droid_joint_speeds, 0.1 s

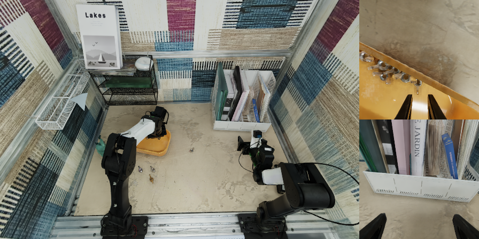R joints -3 87 15 61 -1 -2, 377 -316 110, 97 -2 -22, -1 -100 3, 89. L joints -19 117 88 -41 -12 -29, 453 186 54, 37 9 -92, 22 -98 -1, 23. Camera -106 52 891, 62 0 -78, -2 -100 -1

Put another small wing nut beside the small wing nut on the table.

[0.00, 0.00, 0.00, 0.00, 0.00, 0.00, 0.00, 0.00, 0.08, -0.15, 0.23, 0.00, 0.00, 0.73]
